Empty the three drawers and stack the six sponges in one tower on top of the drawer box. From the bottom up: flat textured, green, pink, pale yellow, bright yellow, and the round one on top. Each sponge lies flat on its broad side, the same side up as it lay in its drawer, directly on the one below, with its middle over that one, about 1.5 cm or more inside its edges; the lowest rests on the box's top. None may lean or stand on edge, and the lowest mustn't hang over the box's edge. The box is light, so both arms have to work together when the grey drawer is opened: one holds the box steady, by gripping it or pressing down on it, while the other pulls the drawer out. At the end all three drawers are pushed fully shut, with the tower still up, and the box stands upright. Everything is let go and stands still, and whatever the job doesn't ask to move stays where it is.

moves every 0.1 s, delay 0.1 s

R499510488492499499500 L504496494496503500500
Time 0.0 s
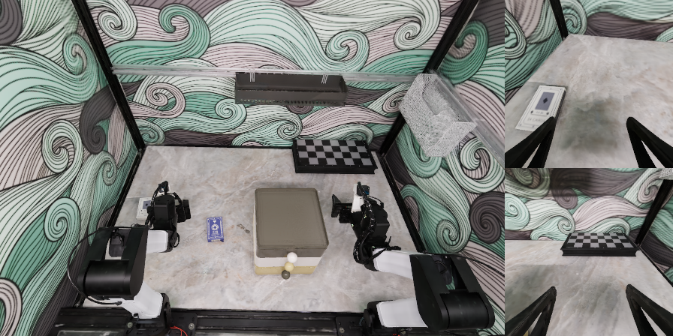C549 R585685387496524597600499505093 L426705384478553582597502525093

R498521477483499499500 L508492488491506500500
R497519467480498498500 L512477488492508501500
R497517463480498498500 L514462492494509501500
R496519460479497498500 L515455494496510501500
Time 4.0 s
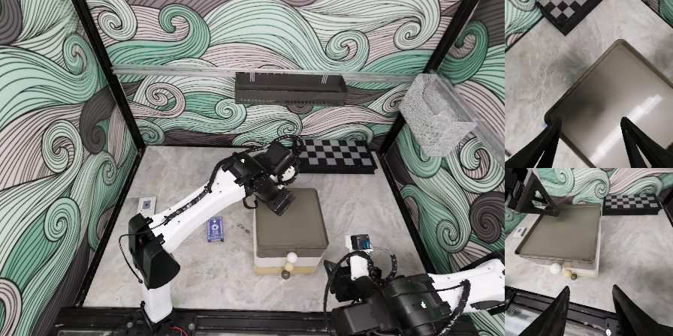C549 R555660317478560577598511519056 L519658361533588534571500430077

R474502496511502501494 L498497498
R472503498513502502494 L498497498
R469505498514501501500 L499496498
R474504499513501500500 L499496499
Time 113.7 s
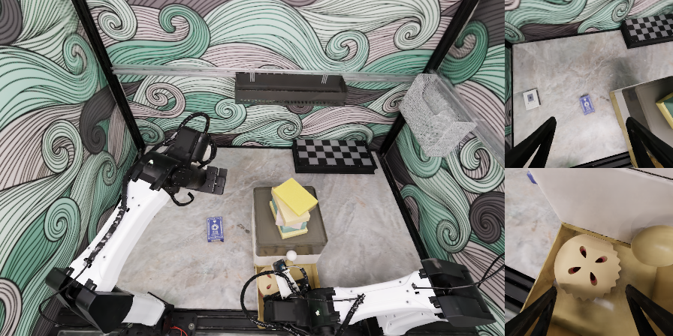C549 R524706312478581554591498541092 L469645366517581556598494480092

R494513498497498500500
R495512500497498500500
R494511501497498501500
R494510502497499501500
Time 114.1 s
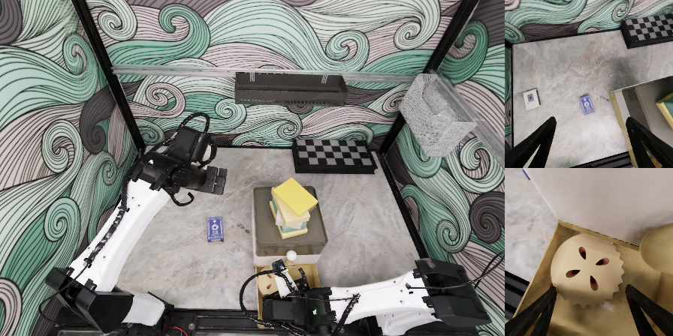C549 R524708313478581554591497541092 L469645366517581556598494480092

R494509501497499500500
R494507499497498500500
R495505497497498501500
R494504496497498501500
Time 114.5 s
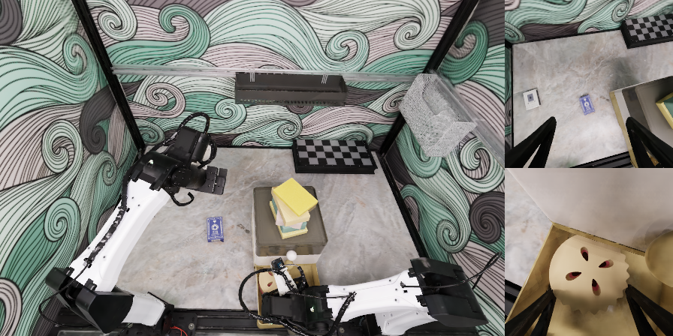C549 R524710314479582554592496540092 L469645366517581556598494480092

R495504495497498501500
R495504495497498501500
R495504495497498501500
R496503496497498501500
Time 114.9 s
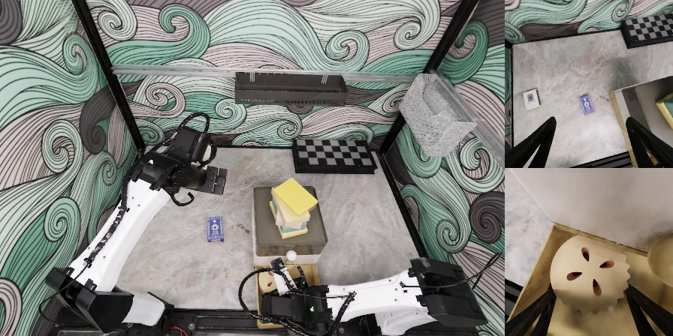C549 R523710314479582554591497540092 L469645366517581556598494480092

R497503497
R498502498
hold
hold
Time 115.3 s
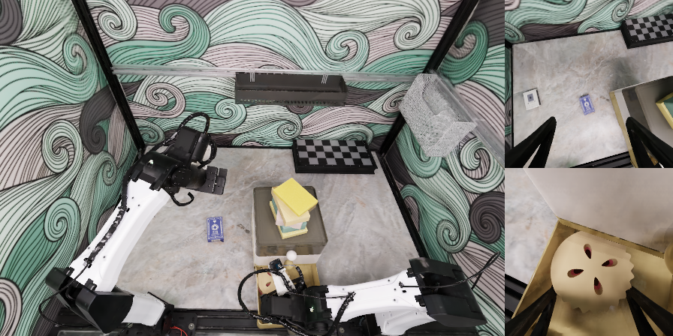C549 R522711313477583551591499542092 L469645366517581556598494480092

hold
hold
R501500501500500500482
R501500501500500499482
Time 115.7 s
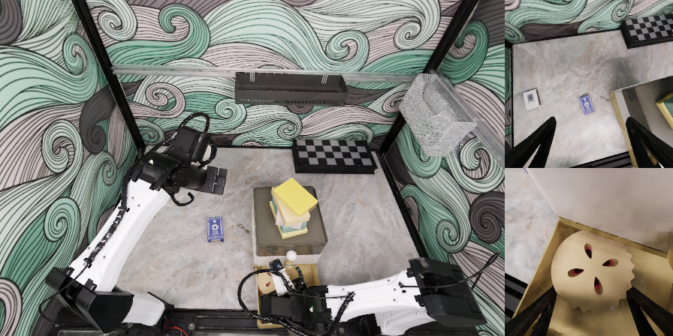C549 R522711313477583551591499542092 L469645366517581556598494480092

R501499501500500500490
hold
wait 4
R508495495498502497500
R515491491496503495500
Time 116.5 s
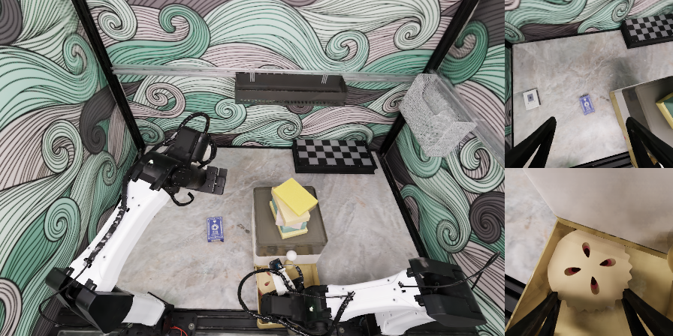C549 R522711313478583551591498542077 L469645366517581556598494480092

R517486480493504495500
R516482472490505496500
R510472469494502497500
R509463473498501497500
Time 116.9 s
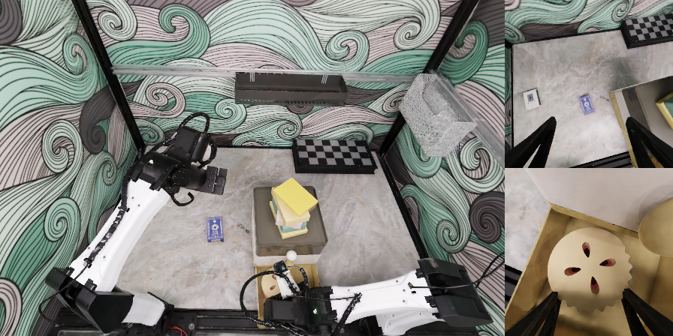C549 R526708308483587547591496541077 L469645366517581556598494480092

R506449480501498500500
R504440486503495502500
R503430494505492506500
R502426499507490507500
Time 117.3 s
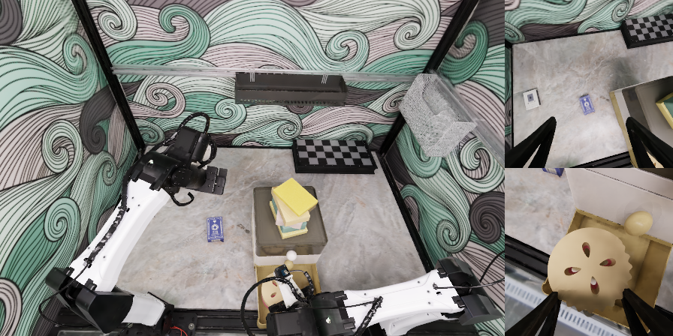C549 R526696301480587544590499544077 L469645366517581556598494480092

R503424503509489508500
R502424503509489508500
R502424503509489508500
R502424502509489508500
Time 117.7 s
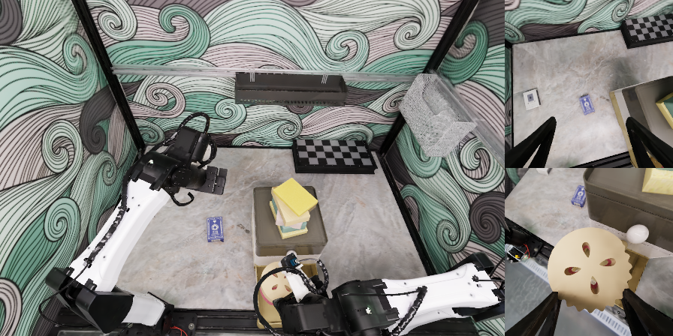C549 R524670300463582544584509554077 L469645366517581556598494480092

R502424502509488508500
R502424501509488509500
R503428505508488507500
R503433508507489506500
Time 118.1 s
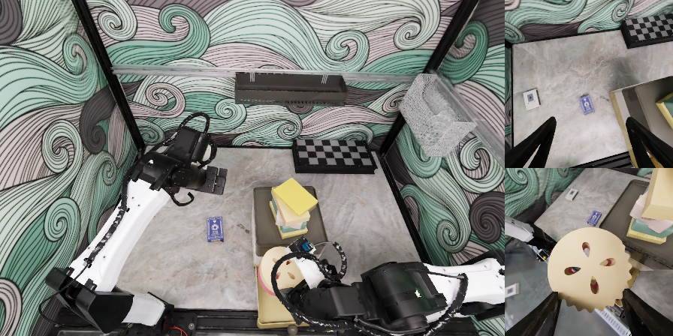C549 R523646300449575543576515564076 L469645366517581556598494480092

R503447516506492502500
R502462522504495498500
R503478530502498494500
R503487534501500493500
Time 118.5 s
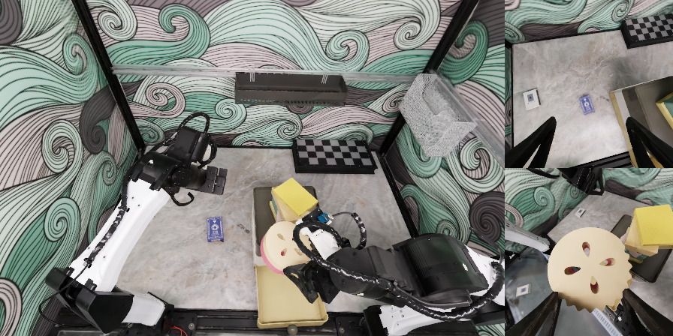C549 R524629307444570545572515567076 L469645366517581556598494480092

R503491533501501493500
R502494532501502494500
R502495534501503494500
R503497538500505495500
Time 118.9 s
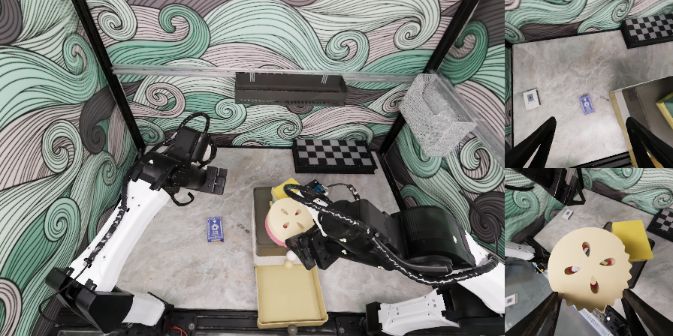C549 R526626318452573549577510562076 L469645366517581556598494480092

R501496529500504496500
R499498528500503496500
R498498527500502497500
R499499528500502497500
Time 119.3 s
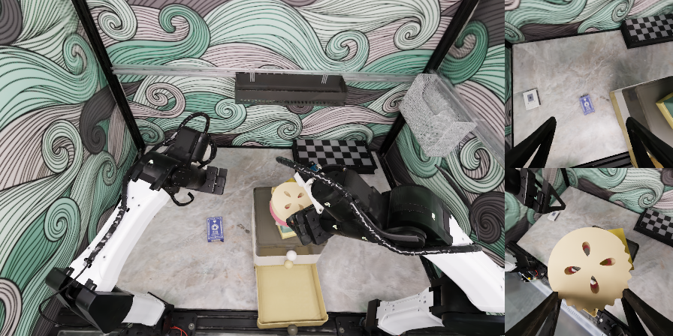C549 R529627331463577552584503555076 L469645366517581556598494480092

R499499523500502498500
R497499517500500499500
R497499514500499500500
R497499512500499500500
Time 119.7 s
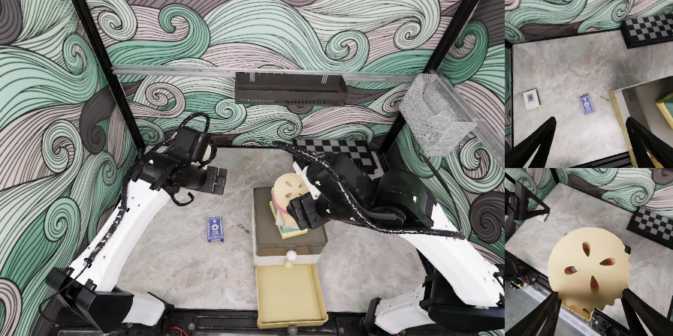C549 R530629339469579553586500551076 L469645366517581556598494480092

R495499510500499501500
R494498509500499501500
R494498510
R494498510500500502500
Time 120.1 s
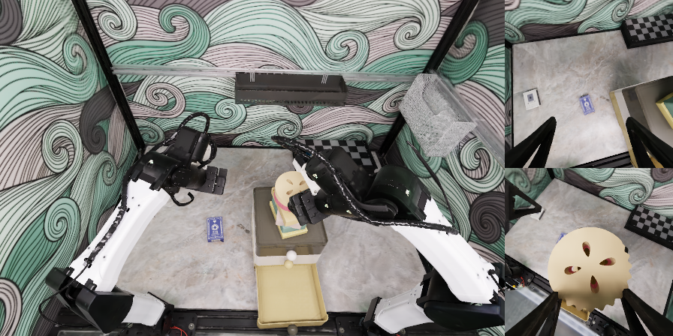C549 R531631342472581552586498550076 L469645366517581556598494480092

R494497510
R493496508
R492495505
R492494503501499503500
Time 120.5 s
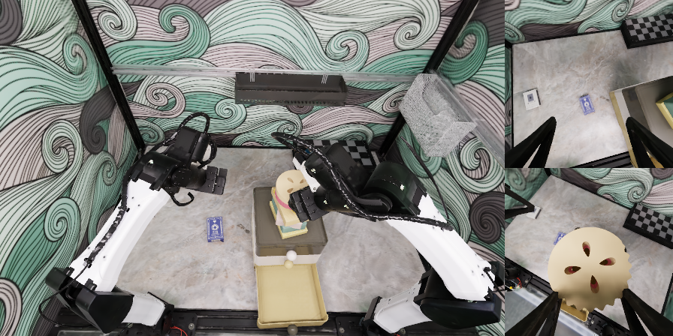C549 R532632344473582551587497549076 L469645366517581556598494480092

R491493503501499503500
R491493503501499503500
R493494502501499503500
R495496501
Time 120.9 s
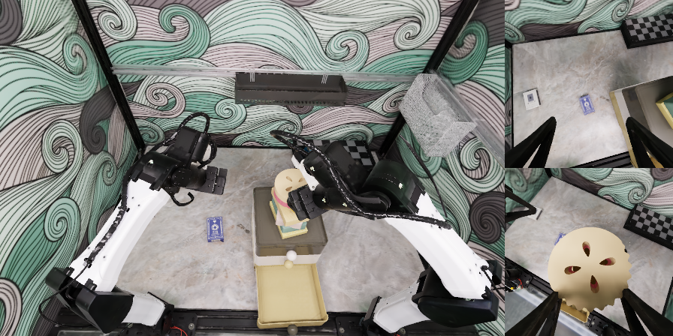C549 R531631345473581551587498549076 L469645366517581556598494480092

R496497501
R497496501
R497497501
R498498501
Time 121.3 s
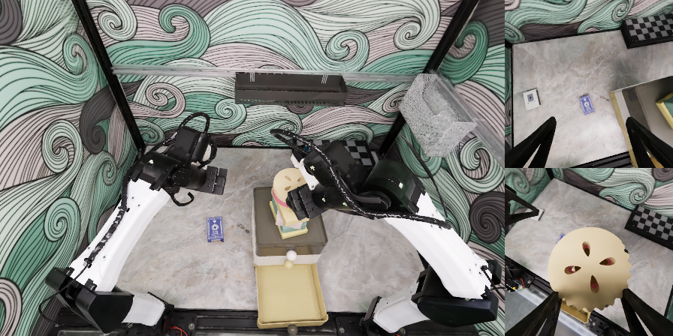C549 R530630345471581551587499550076 L469645366517581556598494480092

hold
hold
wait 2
R500503499501501501500
R500506499502501502500
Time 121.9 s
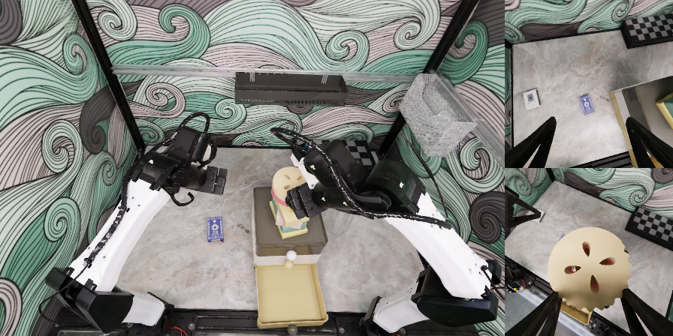C549 R530630345470580552587500550075 L469645366517581556598494480092

R504511496501501501500
R509511492500501500500
R509503493
R507500495
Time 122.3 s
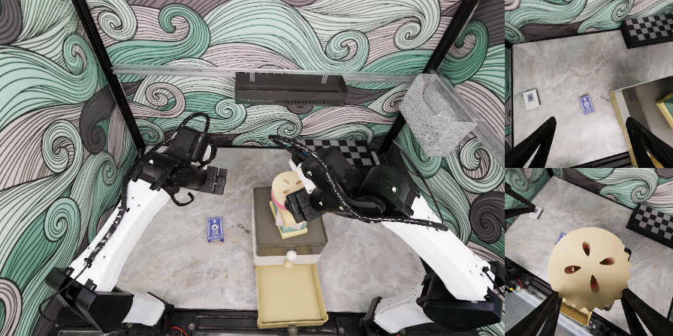C549 R530634345471581551586499550075 L469645366517581556598494480092

R505499497
R504500497
R505500497501501500517
R505500497501501500517
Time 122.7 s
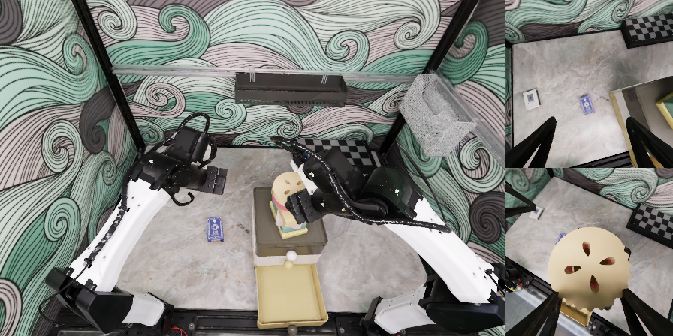C549 R530634345471581551586499550079 L469645366517581556598494480092

R505499498501501500510
R504498499
R502500500
hold
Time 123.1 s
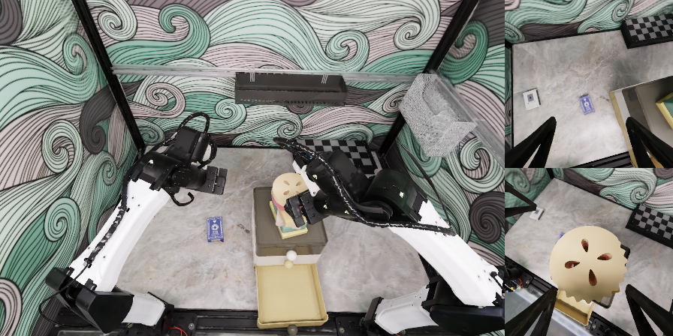C549 R531634344470580552586499550092 L469645366517581556598494480092

R506501494500502500500
R511499487501503502500
R516498481501503502500
R519496479502504503500
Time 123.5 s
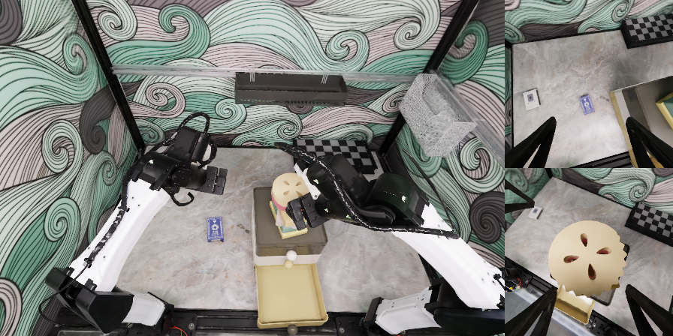C549 R533635341471580553587499549092 L469645366517581556598494480092

R521495476502506503500
R523497473501507503500
R518503471501509504500
R515509471500512506500
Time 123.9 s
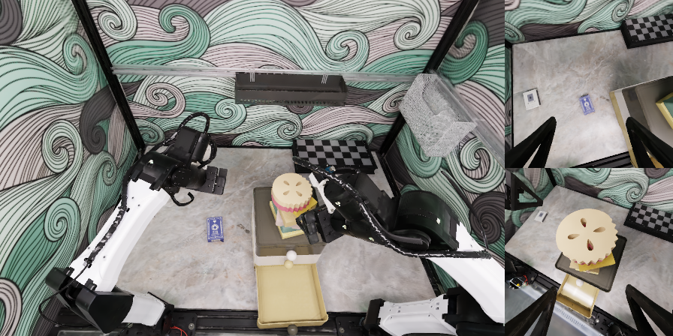C549 R537632334468576556588503548092 L469645366517581556598494480092

R507520471499511504493
R501526474498510503493
R498530475498509502500
R497530475498508502495
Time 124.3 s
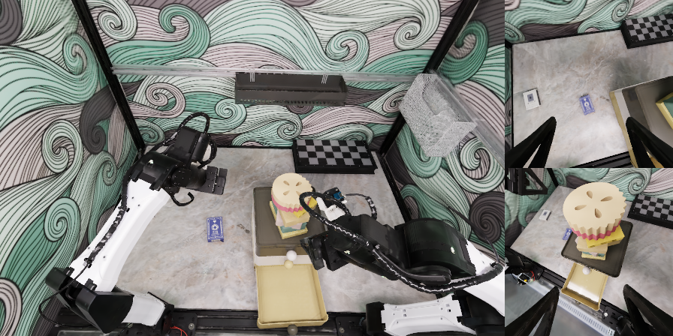C549 R538638320465575556589508544085 L469645366517581556598494480092

R498529475498508502495
R498528475498507502500
R500521483499507501500
R500522482499507501495
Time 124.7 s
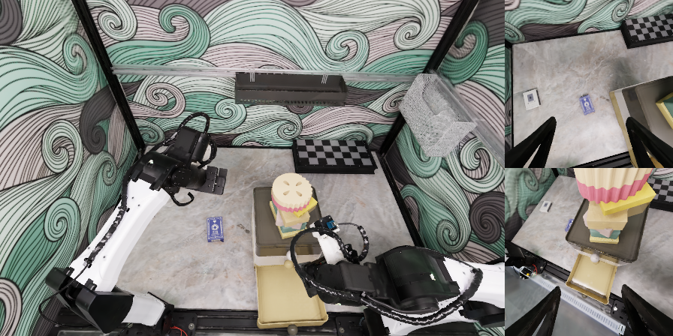C549 R535648310464576554590511543081 L469645366517581556598494480092

R499524480500508501495
R497530475499507500500
R498524482500507500500
R497525485500508501494
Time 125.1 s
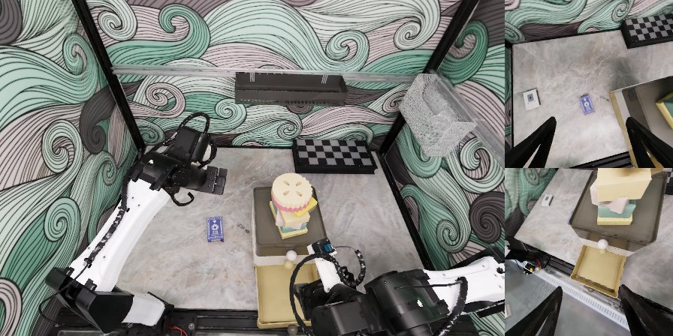C549 R533654302463577553590515541076 L469645366517581556598494480092

R496526483499507503494
R493532478499506503500
R493526483499506502500
R493527484499505503500
